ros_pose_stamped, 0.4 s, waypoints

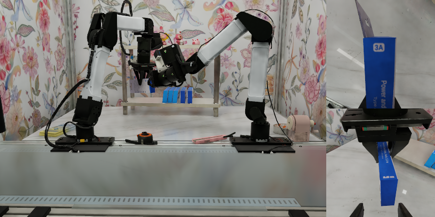R 221 74 197, 79 54 -29, 56 -83 -1, 39. L 316 133 187, 9 7 -99, 61 -79 0, 21. Camera -1071 -17 333, 98 4 -19, 4 -100 -1
right_pose: {position: {x: 0.2206, y: 0.0742, z: 0.1969}, orientation: {x: -0.769, y: -0.229, z: -0.569, w: 0.179}}
right_gripper: {position: 0.0394}
left_pose: {position: {x: 0.3156, y: 0.1325, z: 0.1868}, orientation: {x: -0.946, y: -0.320, z: -0.056, w: 0.021}}
left_gripper: {position: 0.0206}

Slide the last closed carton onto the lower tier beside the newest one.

right_pose: {position: {x: 0.2248, y: 0.0692, z: 0.1914}, orientation: {x: -0.775, y: -0.225, z: -0.569, w: 0.160}}
right_gripper: {position: 0.0398}
left_gripper: {position: 0.0190}
